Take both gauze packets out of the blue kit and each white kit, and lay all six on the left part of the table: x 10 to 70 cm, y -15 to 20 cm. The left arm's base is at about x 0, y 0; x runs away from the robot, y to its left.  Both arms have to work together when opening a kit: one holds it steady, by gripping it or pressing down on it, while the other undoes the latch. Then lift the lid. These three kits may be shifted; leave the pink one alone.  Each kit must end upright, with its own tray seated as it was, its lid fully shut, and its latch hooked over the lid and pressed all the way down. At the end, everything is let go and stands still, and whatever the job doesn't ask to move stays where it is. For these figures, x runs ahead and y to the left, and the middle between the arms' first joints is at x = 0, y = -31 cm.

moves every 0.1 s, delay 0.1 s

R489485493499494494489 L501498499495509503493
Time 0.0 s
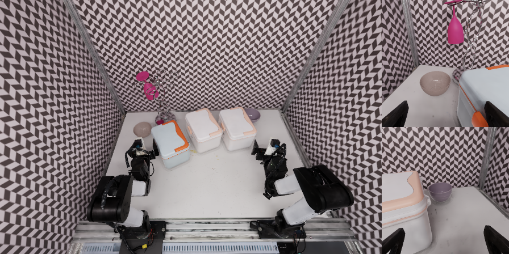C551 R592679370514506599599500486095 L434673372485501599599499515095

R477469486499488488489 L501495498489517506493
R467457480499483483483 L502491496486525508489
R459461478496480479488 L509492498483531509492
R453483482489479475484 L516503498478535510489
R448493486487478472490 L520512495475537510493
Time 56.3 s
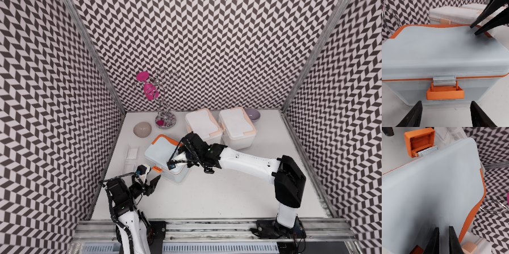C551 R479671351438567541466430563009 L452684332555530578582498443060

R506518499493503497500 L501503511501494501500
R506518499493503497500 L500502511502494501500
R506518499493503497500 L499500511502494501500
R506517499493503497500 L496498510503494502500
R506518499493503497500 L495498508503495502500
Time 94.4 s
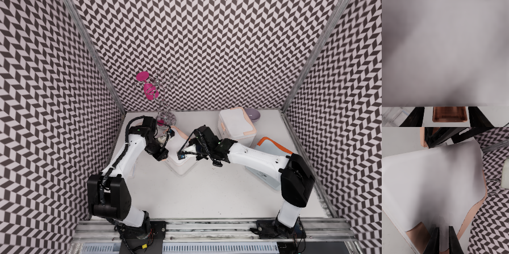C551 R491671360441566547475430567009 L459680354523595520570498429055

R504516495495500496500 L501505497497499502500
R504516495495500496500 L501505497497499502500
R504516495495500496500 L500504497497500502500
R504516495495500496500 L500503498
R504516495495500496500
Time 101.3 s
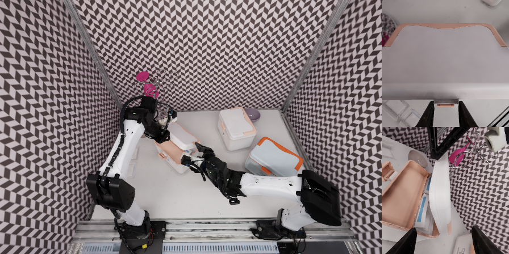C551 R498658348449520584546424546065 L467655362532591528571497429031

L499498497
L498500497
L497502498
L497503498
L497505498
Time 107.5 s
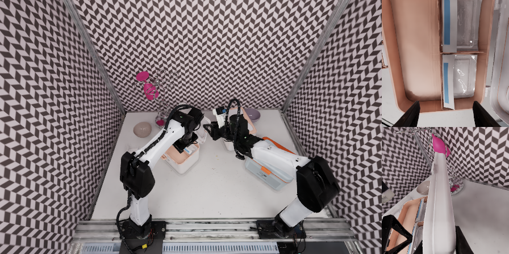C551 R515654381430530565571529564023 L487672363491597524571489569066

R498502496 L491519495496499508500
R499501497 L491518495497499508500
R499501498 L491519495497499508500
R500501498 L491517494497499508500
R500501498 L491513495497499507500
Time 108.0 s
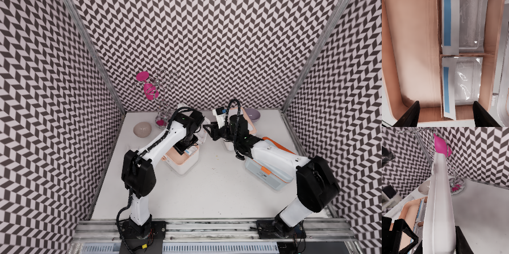C551 R514654381429529564570530565023 L486676363489597522571492570066

R500501498 L491511496498499507500
R500501498 L491510495498499507500
R500501498 L490510495498499507500
R500501498 L490510495497499507500
L492508495498499506500
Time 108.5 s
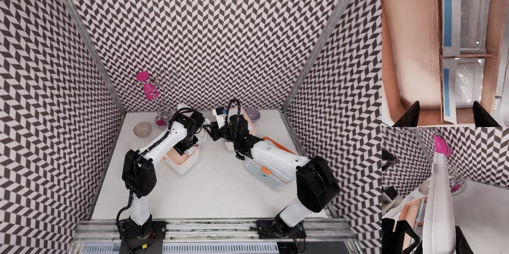C551 R514654381429529564570530565023 L486677363487597521571494570066

L494505497498500504500
L495501496499500503500
L497499498
L498499498
hold
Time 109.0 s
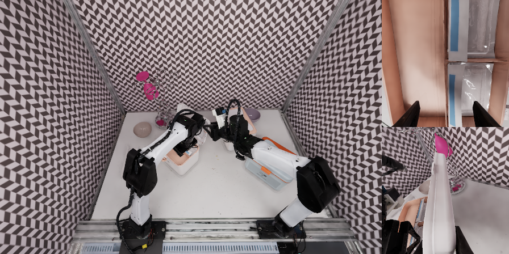C551 R514654380428529563570529565023 L484679362482596520571498571066

hold
hold
hold
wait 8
L501499500500500499460
L501499500500500499460
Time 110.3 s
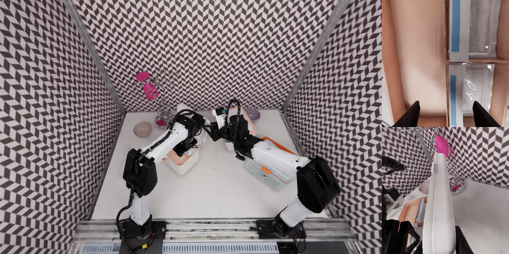C551 R514654380428529563570529566023 L484679362482596520571499570057

L501499500500500499460
L501499500500500499472
L501500500500500499482
hold
hold
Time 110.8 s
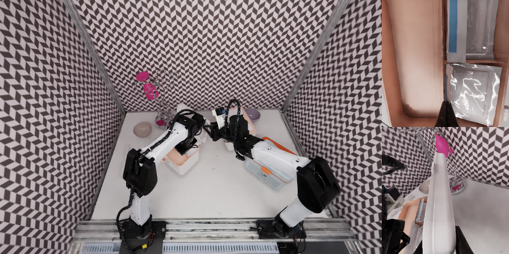C551 R514654380428530563570529566023 L484679362483596520571498571001

hold
L499486499501499498499
L499473499503498496499
L498455498507498492499
L498440498511498488499
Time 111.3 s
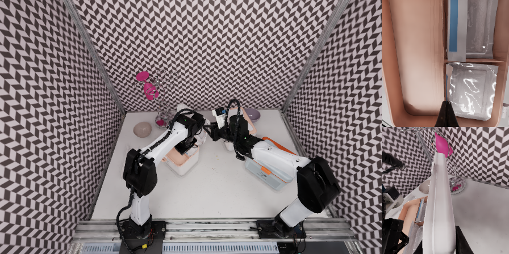C551 R514654380428530563570529566023 L484677362484597520571497571001

L498431498515498485499
L498430500517498484499
L497452502512498488499
L498474504507498493499
L500491506503499496499
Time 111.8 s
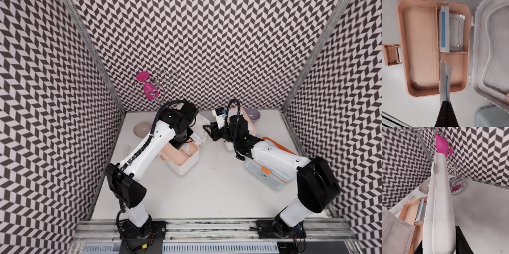C551 R514654380428530563570529566023 L484655359498594535568476569001

L501497507502499498499
L501496508503499498499
L501496508503499498499
L501496508503499498499
L502496507502499498499
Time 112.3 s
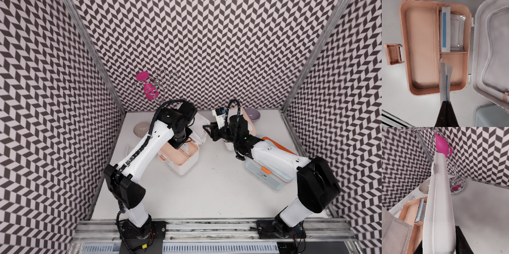C551 R514654380428530563570529566023 L483654359499594535568475569001

L503497505
L503498504
L502502502
L501503501
L500502500
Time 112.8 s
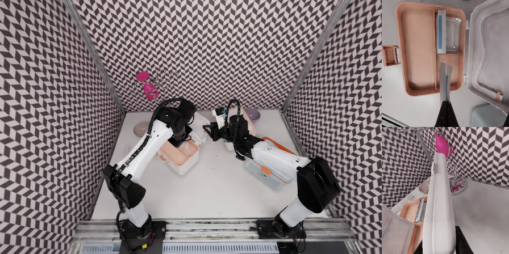C551 R514654380428530563570529566023 L484653361500593537567472569001

L500502500
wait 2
L476500487500509503499
L452499474499517506499
L431497461499525509499
L426487457500531509499
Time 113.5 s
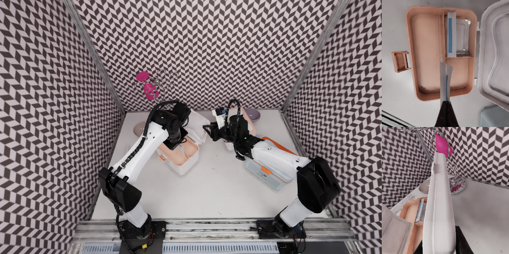C551 R514654380428530563570529566023 L475656357499594534571477566001

L431491457501535510499
L436503457498537511499
L442524458496536511499
L448536461496535510499
L455548466497533509499
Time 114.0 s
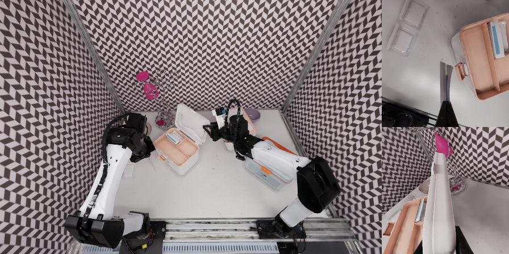C551 R514654380428530563570529566023 L445656341499594533588485544001

L459553473500533507499
L461555479503532507499
L460555482504532507499
L460549489506530507499
L458543494507527506499
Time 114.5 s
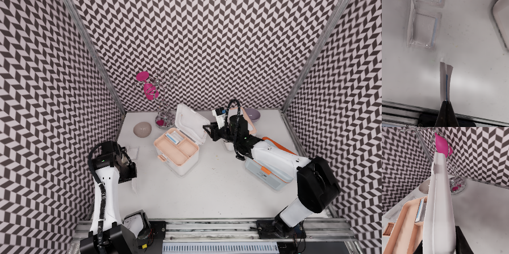C551 R514654380428530563570529566023 L424680325501597525597493523001

L457533503508523505499
L457527508507519504499
L463526511507515504499
L468528509506513503499
L477533508505510503499
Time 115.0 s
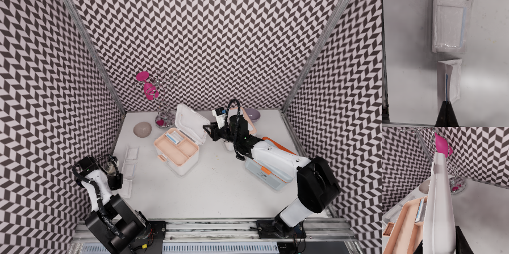C551 R514654380428530563570529566023 L406694322502596526599495509001

L482537507505508502499
L492526507505507502523
L496513506505506502523
L499501507505505502516
L502500506504504501500
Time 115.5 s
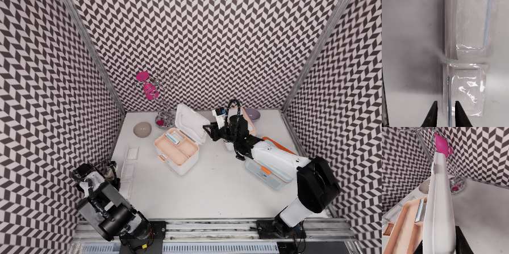C551 R514654380428530563570529566023 L400705323502596527600497504022

L504500503503503500500
L505500502503503499500
L507477502502502499505
L508453501502501499505
L522438507502497499511
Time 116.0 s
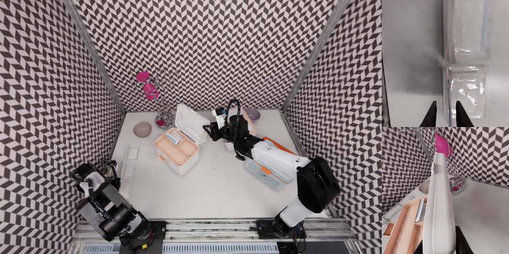C551 R514654380428530563570529566023 L400703323503596529600497502025

L537436513502494498508
L561448514499489493513
L571458510496484490509
L570460509495479490514
L565458510496475492509
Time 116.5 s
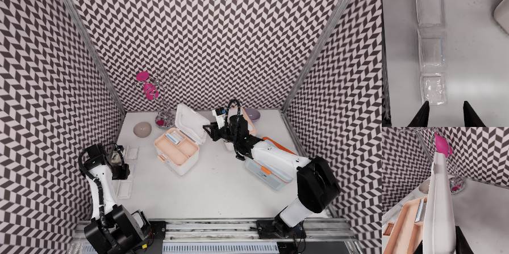C551 R514654380428530563570529566023 L419681332505594535600495501045

L559458513496472494513
L556460516497470495509
L549471525496467496509
L543480534495464498500
L535492548495462500500
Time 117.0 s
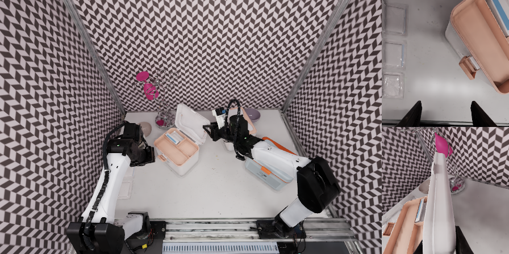C551 R514654380428530563570529566023 L448665342508594533597485518062

L531497559497461501500
L528501566499461502500
L528502568499461502500
L524505560499465503500
L520509551498469504500
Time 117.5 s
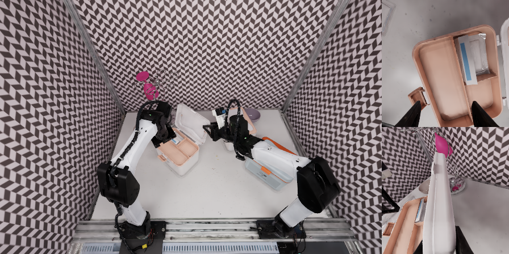C551 R514654380428530563570529565023 L465666370499596528583485554063

L506517525496478507500
L497523507495485510500
L490528494494491512500
L490531493493494512500
L491526495495496511500
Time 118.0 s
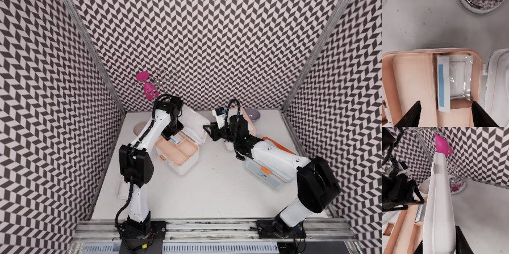C551 R514654380428530563570529565023 L470673380492597523571490570063

L493518497497496509500
L494508499499497507500
L495502500501497506500
L495502500500498506500
L495502500500498506500
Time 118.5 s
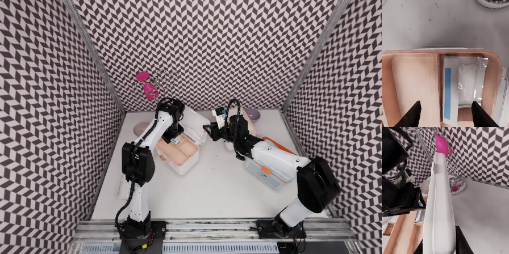C551 R514654380428530563570529565023 L469678379488597519570495571063

L496503500500498505500
L497502499500499504500
L497500499
L498500499
L499500498
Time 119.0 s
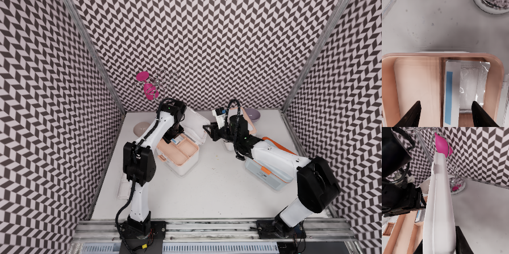C551 R514654380428530563570529565023 L468679380483597520569498572063

hold
hold
hold
hold
L500500500499500500460
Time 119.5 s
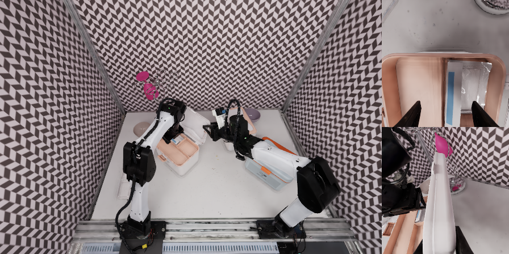C551 R514654380428530563570529565023 L468679379482597519569498572063

L500500500500500500460
L501500500500500500460
L501500501500500499475
L501500501500500499486
L500500501
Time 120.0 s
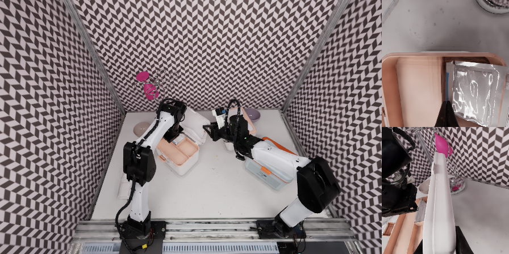C551 R514654380428530563570529565023 L468679379482597519569499572001

hold
hold
L501486501502501498499
L501473501504501496499
L499456499508501492499
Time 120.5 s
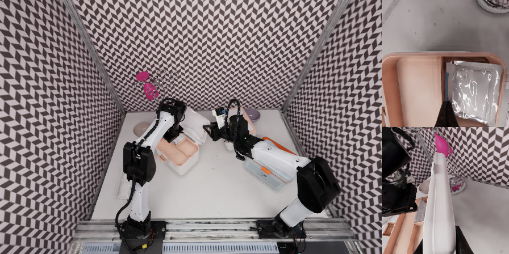C551 R514654380428530563570529565023 L468678379482597519569498572001

L497445495511501488499
L493435491514501485499
L491426490517501483499
L494442493514502487499
L498464495509503492499
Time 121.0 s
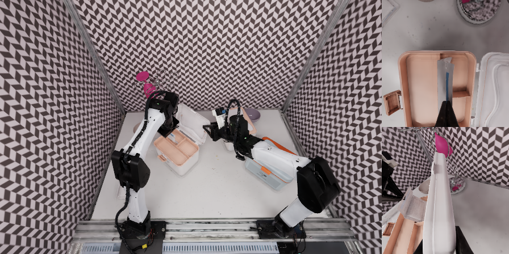C551 R514654380428530563570529565023 L466660378495595531567480572001

L502485498504503496499
L501494499501502498499
L500494499
L500494500502502499499
L500494501502502499499
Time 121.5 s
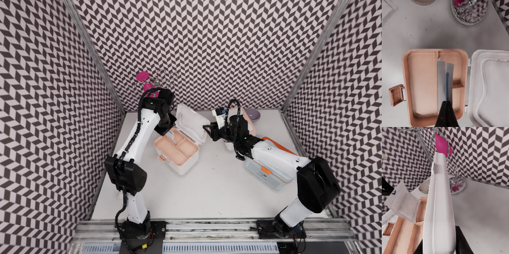C551 R514654380428530563570529565023 L466655377499594535567475570001

L499494501
L499494501
L499494501
L500494501
L500495501
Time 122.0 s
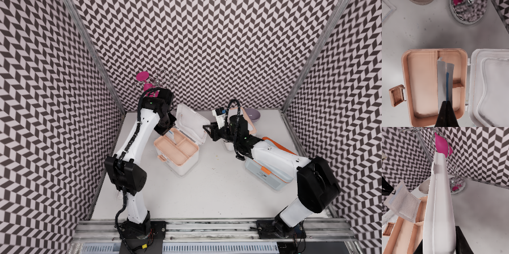C551 R514654380428530563570529565023 L466655377500594535568475569001

L500496500
L500498500
hold
hold
hold
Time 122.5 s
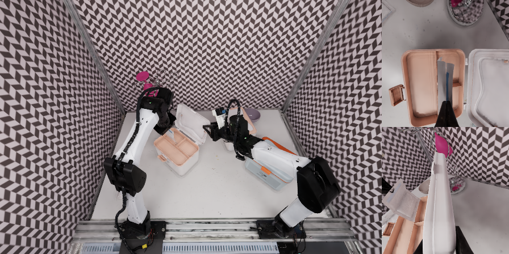C551 R514654380428530563570529565023 L466653377500593536568473569001

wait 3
L490501489499505502499
L479500477499511504499
L473500470499514505499
R496498497504500496500 L472497468499517506499
R493496493508500492500 L474498469499520506499
R490494490511500489500 L477503471498521506499
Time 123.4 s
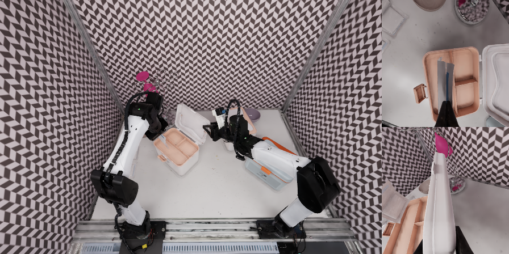C551 R514654380428530563570528566023 L457652368500593537576476561001

R489494487513500486500 L475506470497522507499
R489495486514501484500 L475506469497523507499
R491496487513501485500 L478506472497521507499
R490497486515501483500 L480515473497522507499
R489498485516502482500 L481524473496524507499
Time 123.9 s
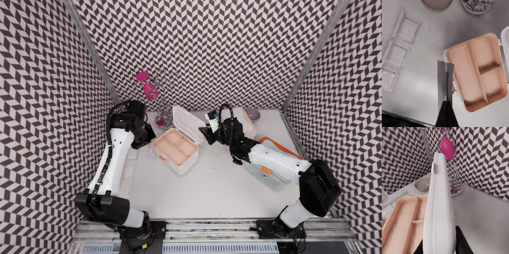C551 R508652375432530568572506569023 L446651355501593536589483543001

R493499489512502485500 L487524481495520505499
R495501490511502486500 L494529492497518505499
R496502491511503487500 L500535500499518504499
R495502490512503486500 L500543499499516504499
R496504490512503486500 L500544502500515504499
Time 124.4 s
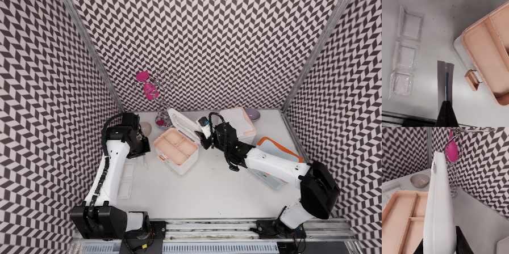C551 R503651371437529572570481569023 L441663347501595531597491524001

R496505491512503486500 L501542506502514504499
R496505491512503486500 L502544508502514503499
R498505494510503489500 L501533509502511502499
R497506494512503489500 L496532509503510502499
R495507493513503487500 L490533509503509502499
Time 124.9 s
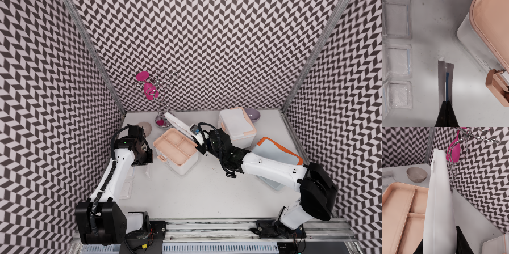C551 R499652366442529576565461565023 L440679345501596528600496509001

R495508494513503488500 L489534506502508502499
R495509494514504486500 L481529505501506501499
R495511493515504485500 L473524507502505500499
R497511495513504487500 L474520506501504499499
R496513495515504486500 L477527504499505499499
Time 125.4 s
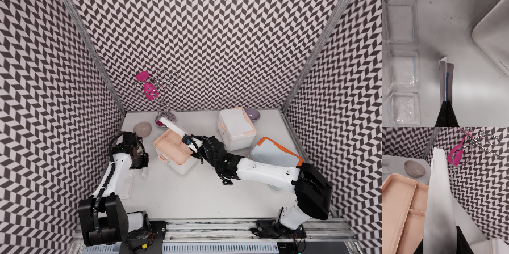C551 R495654362446525580557441557023 L431689346500595531600499506001

R496515495516504484500 L480533503499506499499
R494519493518504482524 L482542502499505498499
R494520492519504481524 L485547501499504498499
R495517492514500481515 L494534504500504498523
R495505492511496484500 L499519506501504498523
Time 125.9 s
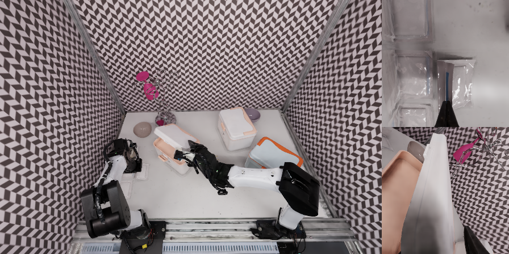C551 R491666357452526584535418546046 L422701345500596529600499504004

R497493494508495488500 L503492507503504498520
R497495494505494488500 L504476504502503498505
R496496493503494490500 L504467502501503498500
R494497490502492489500 L509465501506505496505
R492496488502491488500 L515472496508509494500
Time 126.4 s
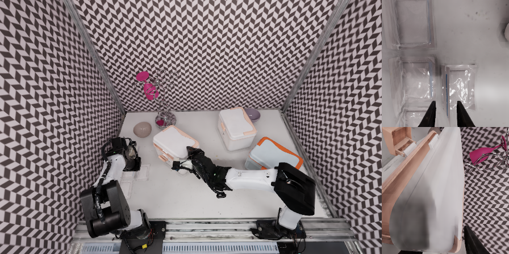C551 R491673354453535581509410543046 L421696348500594534600500501027

R496495484502492489500 L521484491510512491506
R501498479501492490500 L524491492511515490500
R509499474500494493500 L527498493513517489506
R516501470500495495500 L528499497515518489505
R518494476495499499489 L529497500519519489506
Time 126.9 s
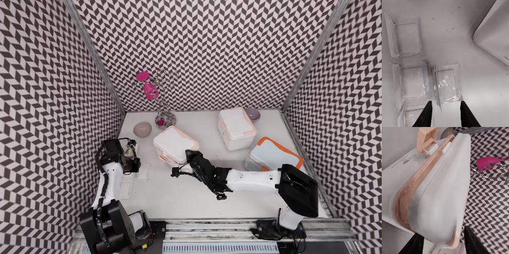C551 R491674349453540578491409541046 L426688345511588547599494488036

R516483485490501504489 L529495502521519489500
R510464499485505510476 L529493503522519489506
R504451507481507514482 L529492504522520489505
R496452517480503513482 L529490504523520489507
R494464522480499509491 L529490503523521489500
